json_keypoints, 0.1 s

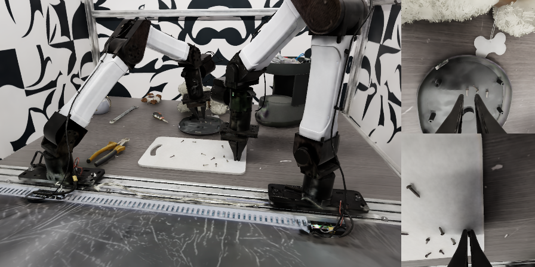R 169 -130 20, 1 0 -100, -11 -99 0, 4. L 455 24 32, 22 -14 -96, 6 -99 16, 16. Camera -550 -138 393, 91 15 -39, 16 -99 0
{"right": {"points": [168.2, -129.6, 140.2, 170.5, -117.8, 20.2, 167.8, -141.5, 20.2]}, "left": {"points": [428.7, 41.7, 147.7, 456.4, 6.7, 34.9, 454.2, 42.3, 29.1]}}

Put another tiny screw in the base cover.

{"right": {"points": [170.5, -127.8, 146.2, 171.6, -116.7, 26.3, 169.5, -136.6, 26.1]}, "left": {"points": [425.4, 42.5, 151.3, 451.6, 7.8, 38.0, 449.3, 43.8, 32.3]}}
